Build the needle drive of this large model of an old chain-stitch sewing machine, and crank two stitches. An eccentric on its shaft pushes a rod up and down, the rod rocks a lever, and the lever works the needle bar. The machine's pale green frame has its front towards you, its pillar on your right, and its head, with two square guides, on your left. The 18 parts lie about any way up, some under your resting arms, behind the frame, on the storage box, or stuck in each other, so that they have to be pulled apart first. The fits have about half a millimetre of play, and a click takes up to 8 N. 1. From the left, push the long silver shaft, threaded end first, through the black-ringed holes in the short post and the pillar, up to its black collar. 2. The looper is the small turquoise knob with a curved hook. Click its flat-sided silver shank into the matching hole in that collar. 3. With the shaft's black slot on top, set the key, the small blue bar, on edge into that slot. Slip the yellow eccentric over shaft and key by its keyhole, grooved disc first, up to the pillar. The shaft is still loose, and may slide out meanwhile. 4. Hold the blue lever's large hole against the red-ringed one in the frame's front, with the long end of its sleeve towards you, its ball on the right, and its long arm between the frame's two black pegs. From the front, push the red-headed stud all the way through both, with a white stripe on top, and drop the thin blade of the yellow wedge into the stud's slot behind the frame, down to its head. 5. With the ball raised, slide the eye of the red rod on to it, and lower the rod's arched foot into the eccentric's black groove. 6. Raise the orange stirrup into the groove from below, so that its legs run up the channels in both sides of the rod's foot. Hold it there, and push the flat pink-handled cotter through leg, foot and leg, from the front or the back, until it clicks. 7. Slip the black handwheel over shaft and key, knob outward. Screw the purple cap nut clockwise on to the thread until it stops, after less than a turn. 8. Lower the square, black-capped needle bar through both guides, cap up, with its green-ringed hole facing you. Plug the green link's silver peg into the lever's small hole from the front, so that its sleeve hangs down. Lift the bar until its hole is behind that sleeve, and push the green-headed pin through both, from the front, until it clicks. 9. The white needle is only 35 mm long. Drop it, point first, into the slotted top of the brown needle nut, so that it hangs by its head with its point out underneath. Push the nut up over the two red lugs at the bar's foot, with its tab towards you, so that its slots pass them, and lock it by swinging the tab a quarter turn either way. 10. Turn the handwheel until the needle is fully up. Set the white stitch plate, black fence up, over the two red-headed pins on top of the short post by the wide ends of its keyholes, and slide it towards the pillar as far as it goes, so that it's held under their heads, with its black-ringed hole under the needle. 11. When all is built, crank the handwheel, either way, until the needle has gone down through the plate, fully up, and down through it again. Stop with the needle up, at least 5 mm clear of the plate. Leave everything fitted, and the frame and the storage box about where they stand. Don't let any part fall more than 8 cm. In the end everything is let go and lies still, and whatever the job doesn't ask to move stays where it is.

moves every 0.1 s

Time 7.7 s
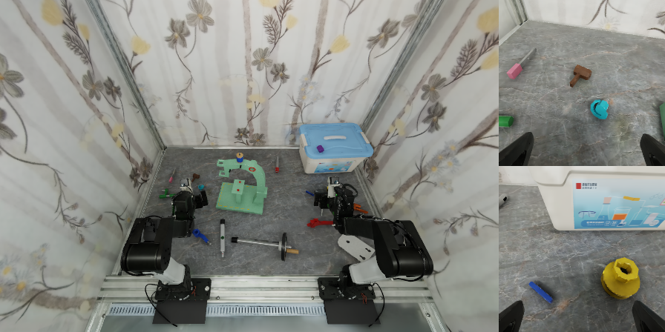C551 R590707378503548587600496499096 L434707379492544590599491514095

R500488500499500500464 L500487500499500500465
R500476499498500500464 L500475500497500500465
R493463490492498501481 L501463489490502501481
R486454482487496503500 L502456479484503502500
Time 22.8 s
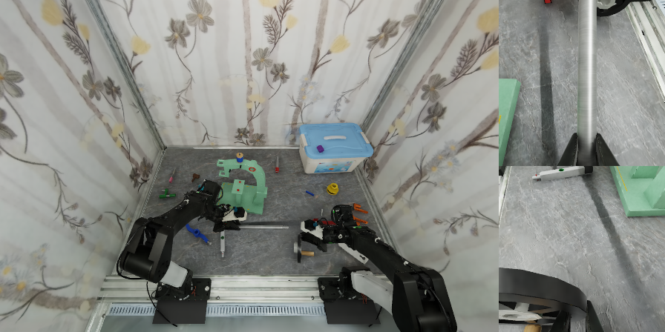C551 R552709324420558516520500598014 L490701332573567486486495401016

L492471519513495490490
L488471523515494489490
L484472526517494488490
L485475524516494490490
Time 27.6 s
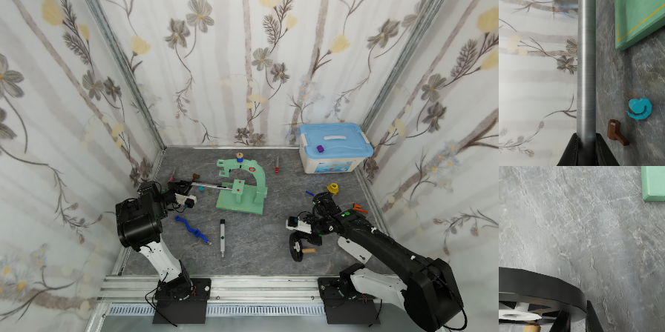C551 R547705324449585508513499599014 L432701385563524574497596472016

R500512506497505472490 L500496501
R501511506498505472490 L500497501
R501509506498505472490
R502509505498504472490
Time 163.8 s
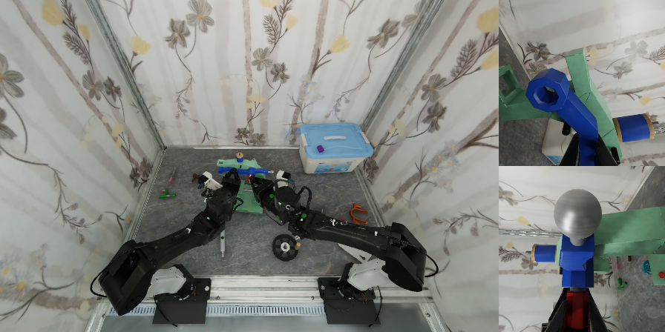C551 R501655358442512580515599496018 L485656372514500599521402497014

R510500514500505499490
R510501514500505499490
R510501514500505499490
R507501512500503499490
R505501509500502499490
R504501509
R503501508500501499490
R502501506499500499490
R502501506
R502501506
R502501506
R502501507
R502501506
R501501506
R501501504
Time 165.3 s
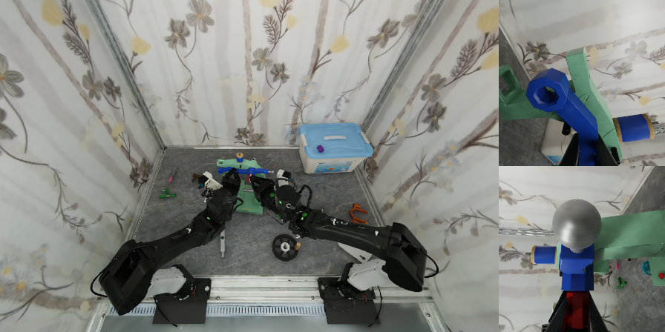C551 R501655359441512580515599496018 L485656372514500599521402497014

R501501504
R501501503
R500501503
R500501503
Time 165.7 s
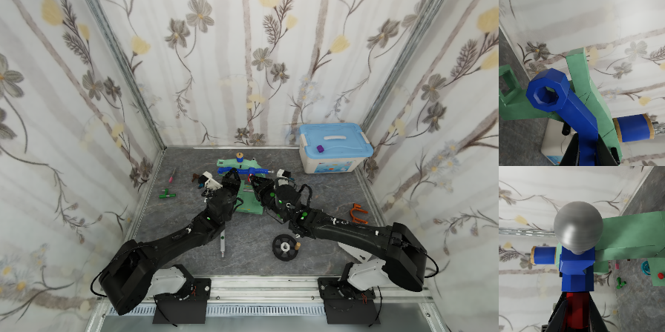C551 R501655359441513580516599496018 L485655372514500599521402497014

R501501503
R501501502
R500501502
R500501502
R500501502
R500501502
R500501502
R501501502500501500517 L500500500500501500514
R500501502501501500517 L500500500500501500514
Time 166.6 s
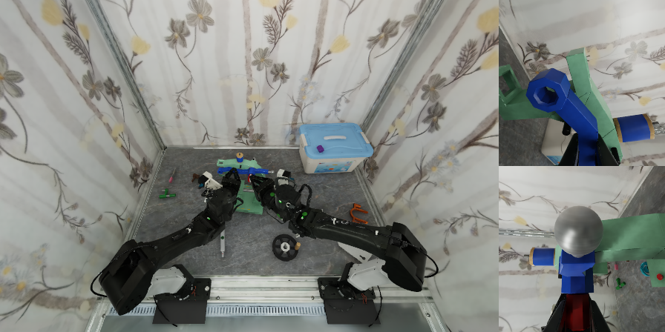C551 R502656360443514581517598495027 L485656372514500599521402497020

R500500501501501500513 L501500500500501500512
R495494494501498502500
R495494495502498502500
R496494495502498502500
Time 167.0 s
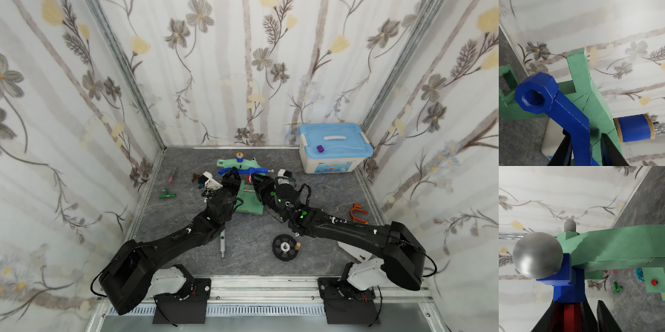C551 R503657361444515582517598494034 L485656372514500599521402498026

R496494495501498502500
R496494496501498502500
R497495497
R497495497
R497495497
R497496497
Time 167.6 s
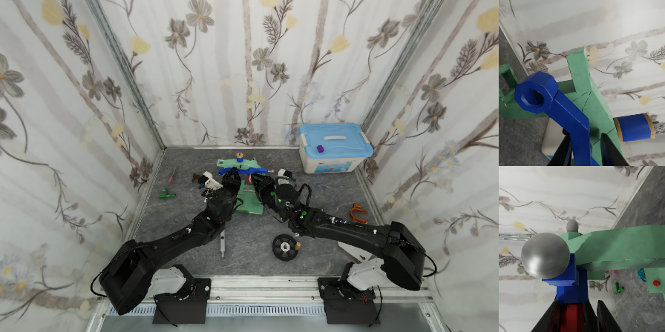C551 R503656361444514582516599495034 L485656372514500599521402497026

R498497497
R498498498
R499499498
R499499498
R499499498
R499499498
hold
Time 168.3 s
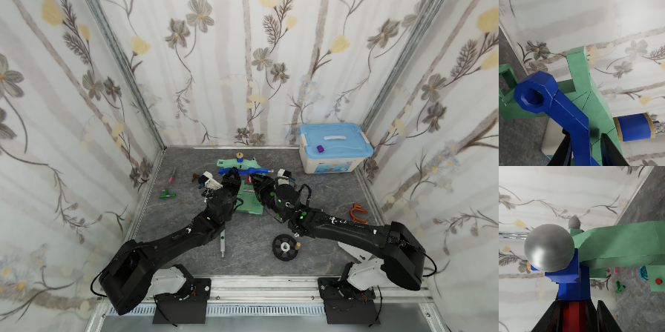C551 R502656361443513581516599495034 L485656372514500599521402497026

hold
hold
hold
R508498491 L498500489
R515497481 L496501477
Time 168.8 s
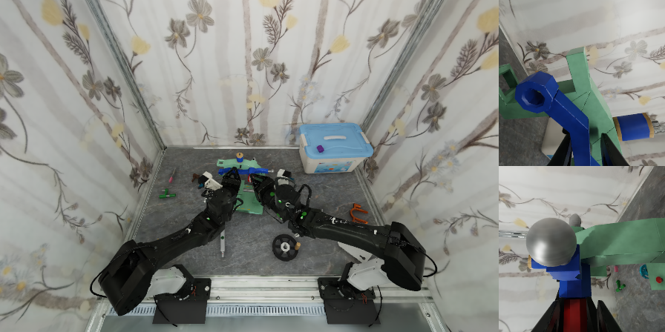C551 R502655359442513581516599496034 L485655371515500599520402497026

R526500474493501499500 L491505467496504505500
R535505474486503498500 L488509464492508509500
R541519484479505496500 L480518472488511514500
R543537491474506493500 L479530479484514519500
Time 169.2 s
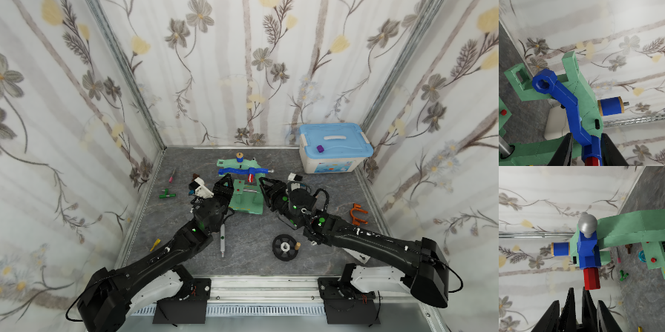C551 R511650351441516579511599488034 L479652360521502598523403497026

R531544497478505491500 L486535489485512518500
R532549499476504491500 L489541490483515519500
R534548498474503492500 L489542489482518519500
R530538498479503494500 L490533490485514515500
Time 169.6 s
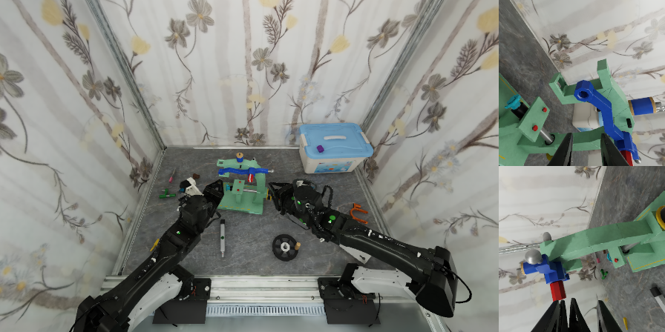C551 R521659352446535577515593467034 L471660359527519594538408508026

R532536495478503495500 L490529487486516514500
R533537493476502495500 L490528486485519515500
R528532494480502495500 L490519490489515512500
R532531493479503495500 L490515488490517512500
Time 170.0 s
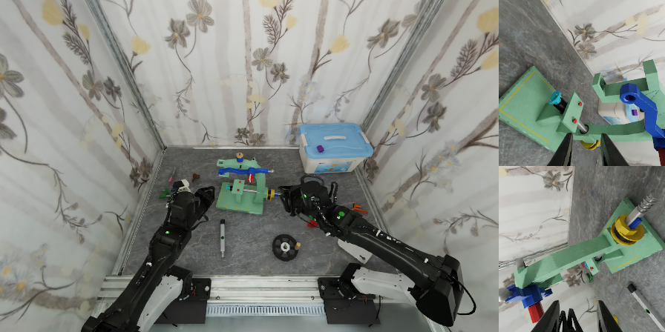C551 R529667352450551570516585450034 L464669357534536587550415516026

R533531490477502496500 L491514486489521512500
R528524492481502497500 L491509489492517510500
R530523491480502498500 L490511488491518511500
R531522489478501498500 L491515485489521512500
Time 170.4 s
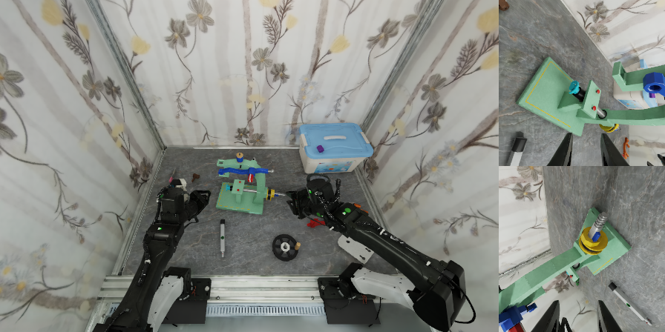C551 R538675351453564561516574435034 L458673354540548578560422517026

R526517491482501498500 L491511488491517510500
R529519489480502498500 L489511487491518511500
R530523487478500497500 L488515484490520512500
R526520489481500497500 L489511487492516510500
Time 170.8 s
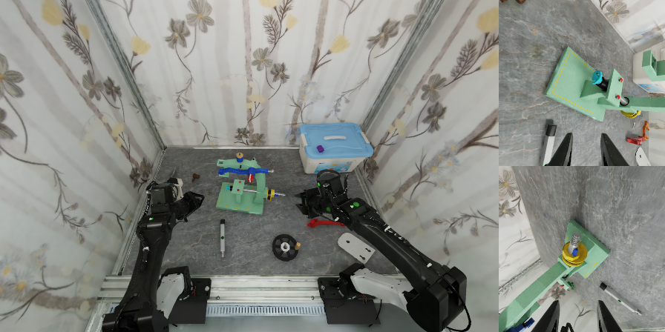C551 R548679350456573551512562422034 L451678352543561567570431518026

R528524488479500496500 L487513485491517511500
R530526485477499496500 L486514483490520512500
R526521487481499497500 L488510487492516510500
R529523486479499497500 L486513485491517511500
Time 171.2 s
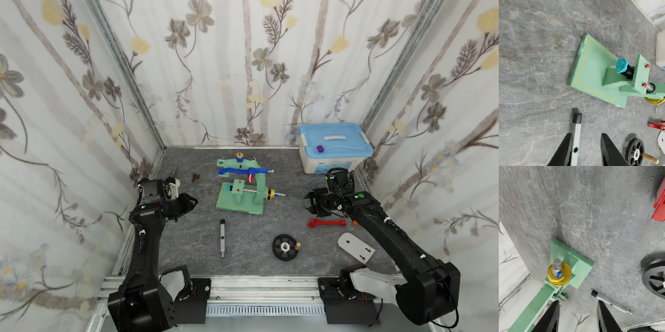C551 R557685349458582539510547412034 L445683349543572555579441514026

R530523483477498497500 L484515481489519511500
R525519486480499498500 L486510486491515509500
R528521484479499498500 L483513485490516510500
R530521481477498498500 L481515482489517513500
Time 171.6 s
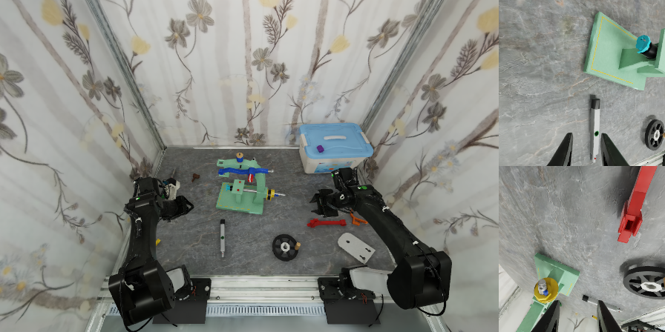C551 R565690348460588525508531405034 L440687346543580542586450508026

R525517484480499499500 L482512485490513511500
R527520482478499498500 L479514484488514512500
R529521479476499499500 L476516482487516513500
R524516482479499499500 L480513484489513511500
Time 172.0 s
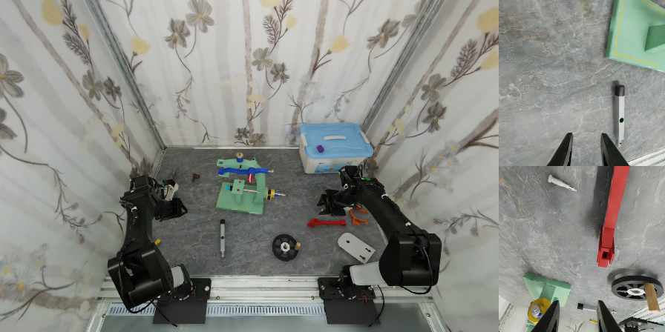C551 R574696348462592511506515401034 L433692344538588530592460501026

R515519482482499500500 L478515483487514512500
R504520481485498500500 L476515480486515513500
R502516483488498500500 L469518480484517515500
R502513484489498500500 L466520478482518516500
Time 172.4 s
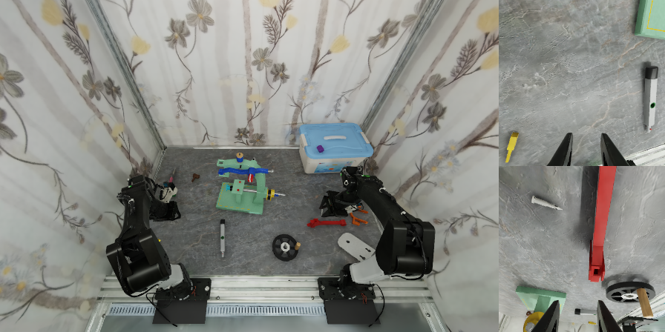C551 R577700347462592504506507400034 L425697340529595515596472492026

R502509484491499500500 L466520477482519517500
R502508484491499500500 L465518477481519517500
R502508484491499500500 L464518476481519518500
R502508484491499500500 L464517477481518517500
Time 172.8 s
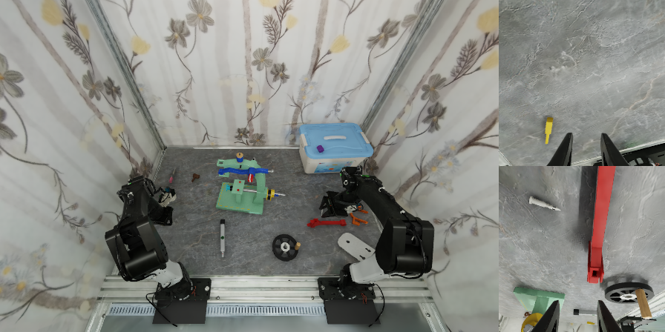C551 R577700347462592502507505400034 L415704336514599497597486479026

R501507485492499500500 L473511481485514513500
R501504488494500500500 L476510484487513511500
R501502493496500500500 L478509486488511510500
R501501496 L479510486488510509500
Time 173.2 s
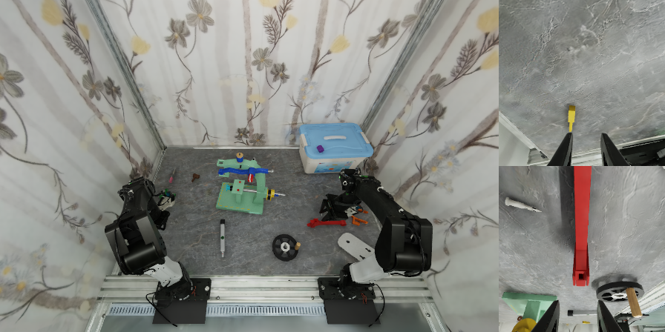C551 R576702343462592496508499400034 L408707333501599487595495468026

L482511486489509508500
L488508488491506505500
L493509488492505504500
L496510488492503502500
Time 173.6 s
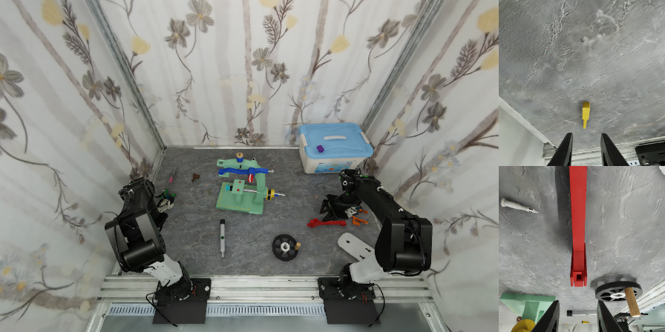C551 R577702343462592496508499400034 L404709332494599484593499463026

L498512487492503502500
L498512487492503501500
L498512488492503501500
L499511489492502501500
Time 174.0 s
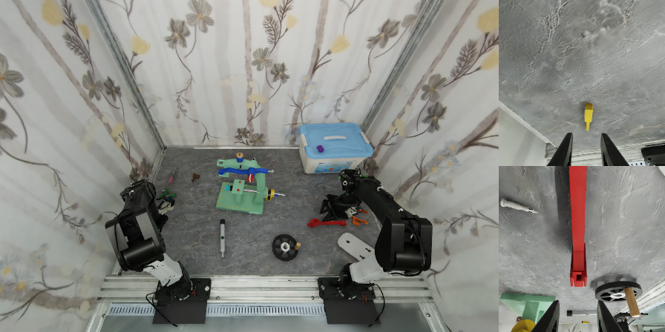C551 R577702343462592496508498400034 L403712331492598482592501461026

L499509489493502501500
L501506489493501500500
L502504490494501500500
L502503490494501499500
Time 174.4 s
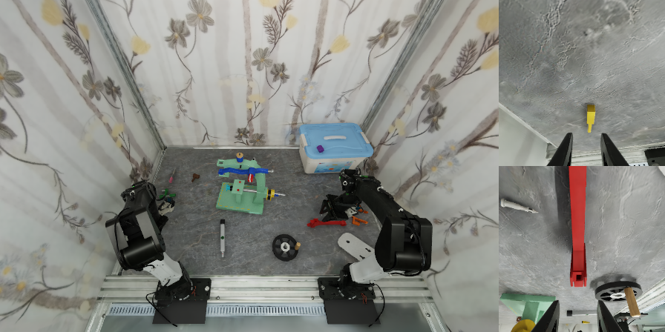C551 R577702343462592496508498400034 L403713331490598481592501460026

L502503490494501499500
L503503490494501499500
L503503490494500499500
L503502491495500499500
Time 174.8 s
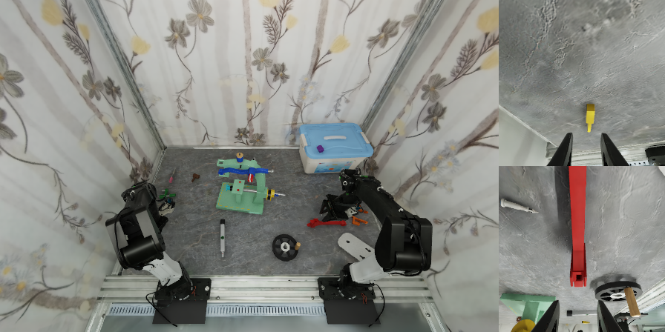C551 R577702343462592496508498400034 L403713329490597479591500460026

L503501494496500499500
L502500496
L501500498
hold
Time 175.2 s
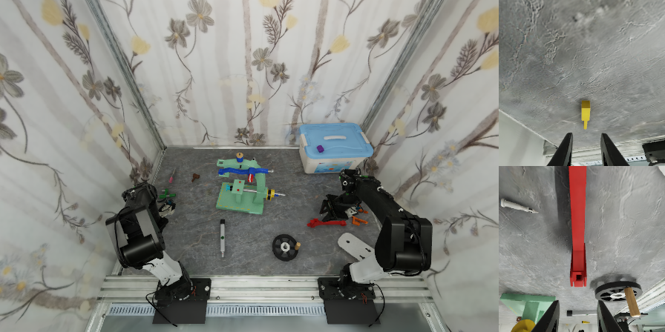C551 R577702343462592496508498400034 L403713328491597476591498459026

hold
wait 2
R499506501501500499500 L499507500
R497513501501501498500 L498514498
R496517500 L498519497
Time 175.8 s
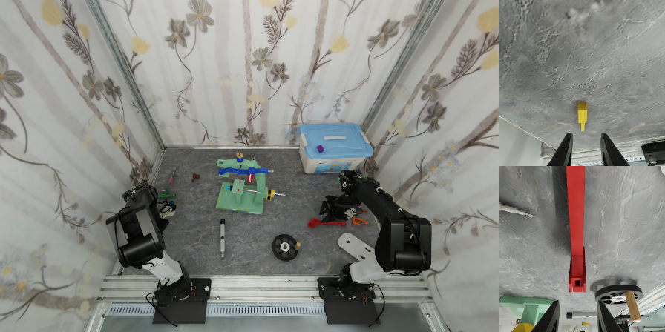C551 R577705342462592496507498400034 L404716326492596474591497460026

R495516502 L496519499
R494513504 L493516502503499502500
R495508505 L493511504504500502500
R495507504 L493510504504500502500
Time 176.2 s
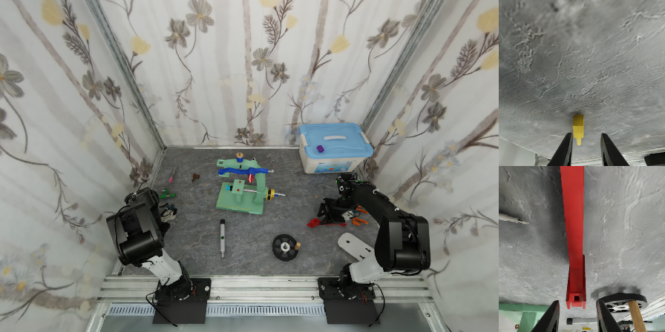C551 R576708343463593497507499400034 L404720325492596474592496460026

R495507503 L494509504503500502500
R494509501 L494510503503500502500
R494509500500499499500 L494511502
R494509501 L495511502
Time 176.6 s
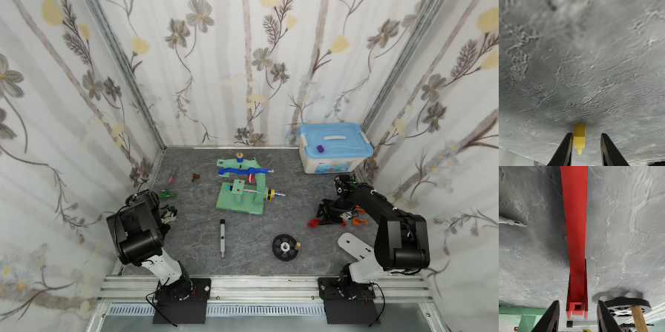C551 R575711343463593497507500400034 L403723324492596474592497460026

R495506501 L495508503
R496504502 L495504504
R497502501 L495502504
R498502501 L495501503
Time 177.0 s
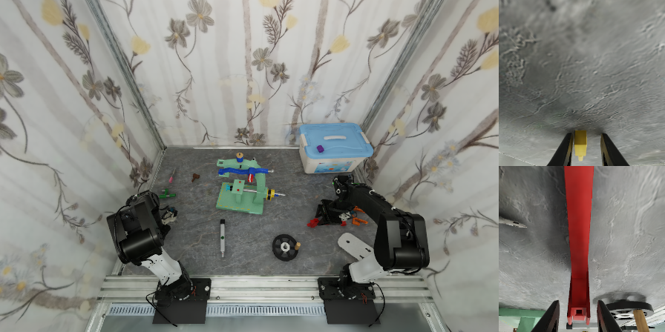C551 R574712343463593498507500400034 L403724325491596475592498460026

R498501500 L496501503
R497501500 L496501503
R498501499 L497501503
L498501502
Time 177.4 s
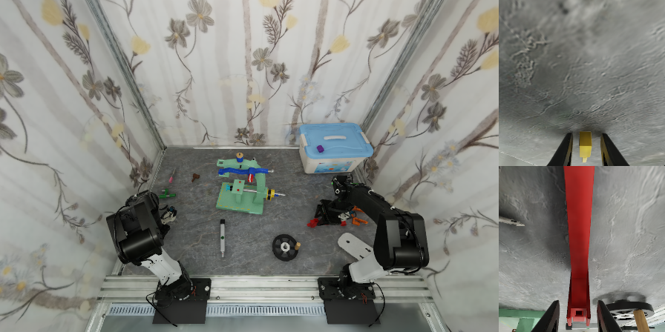C551 R574712343463593497508500400034 L402724325491597476592499460026

hold
hold
hold
hold
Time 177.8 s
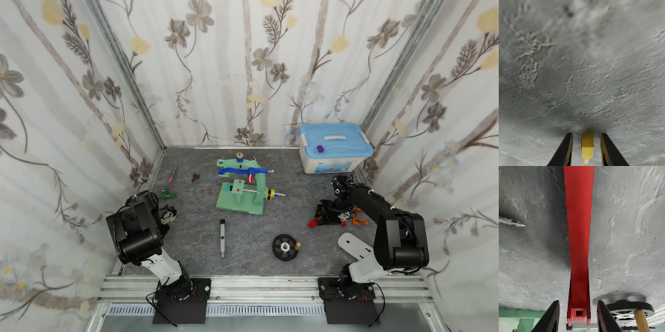C551 R574712343464593497507500400034 L402724326490597477592499460026

R500500500500500500473 L500500499500500500474
R500500500500500500473 L500500499500500500474
R500500500500500500487 L500500499500500500491
R500500500500500500490 L501500499500500499492
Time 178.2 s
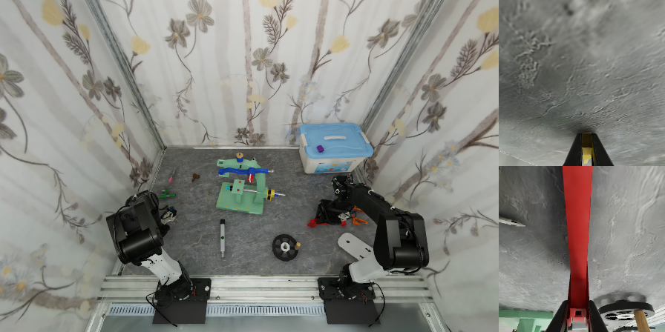C551 R574712343464593497507500400018 L402724325490597476592499460009

R500500500500500500490 L501500500500500499492
R500500500500500500490 L501500500500500500492
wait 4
R500488500 L501488500
R500475500 L501477500
R499471502503497498490 L506463500504500497492
R499470506508493495490 L510452502509499496492
R499473506511490494490 L515446502512499494492
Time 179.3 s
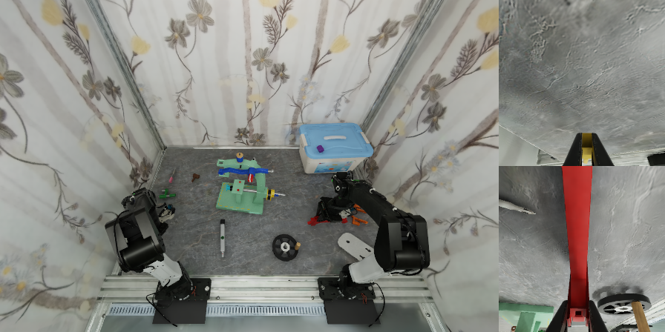C551 R573707344466594497510501401018 L403716325491598480592500460010

R500479504509492495490 L514460500509499494492
R500482509511491494490 L519464498508500492492
R499483514512490494490 L523464498509500491492
R497482519514488493490 L527457499512500491492
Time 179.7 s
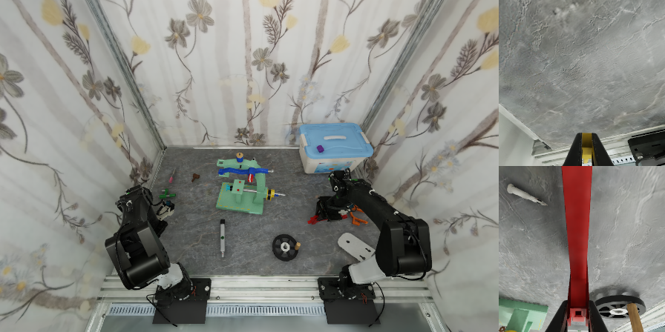C551 R572705344471596500518505402018 L408706324497599488592498461010

R498482519514490495490 L521462501512500493492
R498484521515490494490 L523462501512500493492
R498485522516490494490 L526462500511499491492
R497484526518488493490 L529456500513499491492
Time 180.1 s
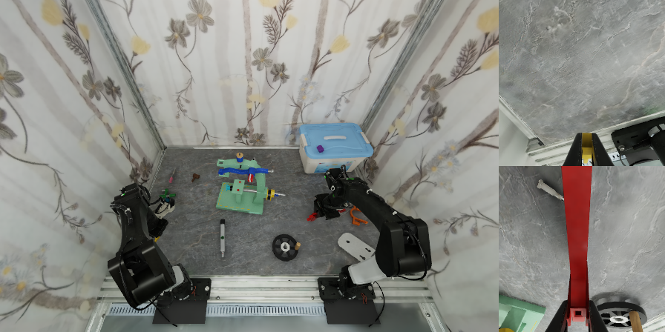C551 R571704347477597504528511405018 L414696323503600499592497461010

R498483524516490494490 L524462502512499493492
R497481526517490494490 L526463502512499492492
R496481526518490493490 L530463502511498491492
R495481527519489493490 L534458504513498490492
